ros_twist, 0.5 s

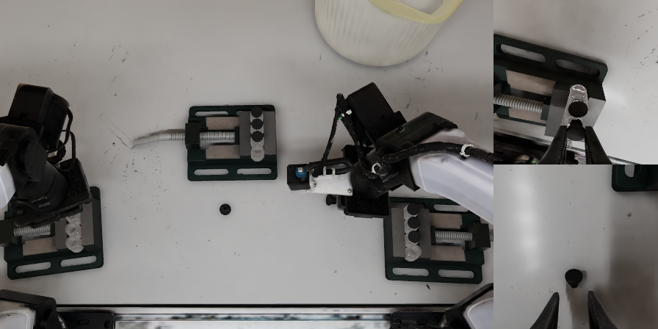R 210 -142 32, 1 24 -97, 100 -2 0, 27. L 179 272 79, 0 -1 -100, 37 -93 0, 17. Camera -34 3 878, 33 1 -94, 0 -100 -1

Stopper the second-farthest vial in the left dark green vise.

right_twist: {linear: {x: 0.002, y: 0.002, z: -0.030}, angular: {x: 0.00, y: 0.00, z: 0.00}}
right_gripper: {position: 0.028}
left_twist: {linear: {x: 0.000, y: 0.003, z: -0.002}, angular: {x: 0.00, y: 0.00, z: 0.00}}
left_gripper: {position: 0.000}
